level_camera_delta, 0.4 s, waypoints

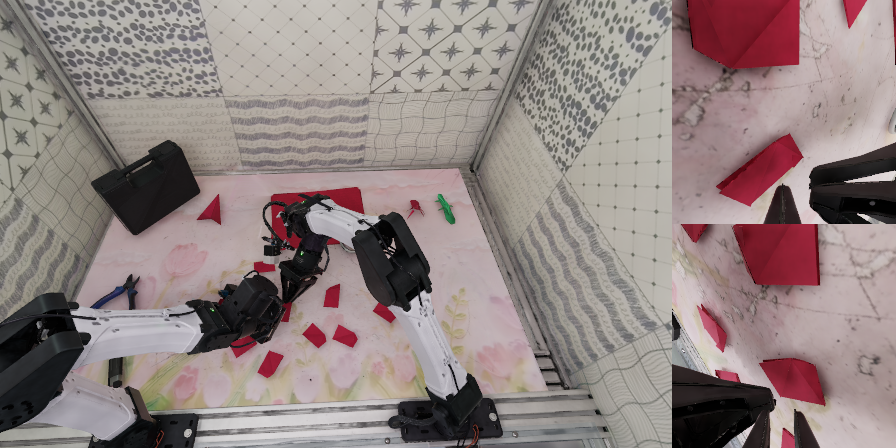R -111 753 367, -40 75 -53, 51 66 55, 16. L -129 760 339, 34 78 52, 43 -62 65, 0. Camera 794, 0 79 62, 100 0 0

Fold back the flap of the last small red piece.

R499487501500502505501 L501493500500501499500
